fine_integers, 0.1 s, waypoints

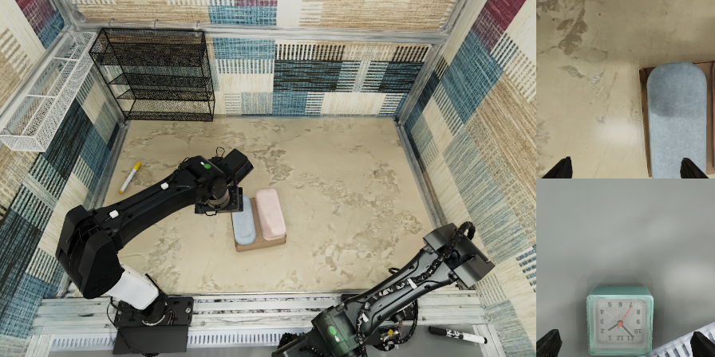R -150 -67 72, -27 17 -95, 47 88 2, 92. L 248 130 153, 30 4 -95, 7 -100 -2, 74. Camera -163 27 882, 57 -3 -82, -2 -100 3
-14952,-6738,7160,-6752,-27466,-1400,9173,24787,13030,15267,-30744,-957,-4717,7435

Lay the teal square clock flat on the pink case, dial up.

-14960,-6854,3274,-7244,-27513,-1181,9186,25679,19638,16957,-30865,509,-5158,7512
